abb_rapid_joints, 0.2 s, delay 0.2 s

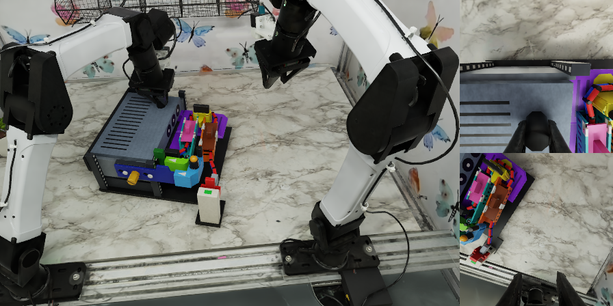R joints 19 85 102 -92 1 -1, 265 -216 293, 24 9 -97, 34 -94 0, 39. L joints -32 128 122 -70 -4 -18, 420 51 147, 25 -7 -97, -26 -97 0, 24. Camera -307 -70 685, 69 -6 -72, -10 -100 -1
T_ROB_R: MoveAbsJ [18.7,85.5,102.0,-91.9,0.5,-1.3], vmax, fine, tool0;
T_ROB_R: g_MoveTo 39.2;
T_ROB_L: MoveAbsJ [-32.1,127.7,122.0,-70.0,-4.0,-17.5], vmax, fine, tool0;
T_ROB_L: g_MoveTo 23.8;

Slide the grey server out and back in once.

T_ROB_R: g_MoveTo 39.8;
T_ROB_L: MoveAbsJ [-32.0,127.7,122.1,-70.1,-4.1,-17.6], vmax, fine, tool0;
T_ROB_L: g_MoveTo 43.6;
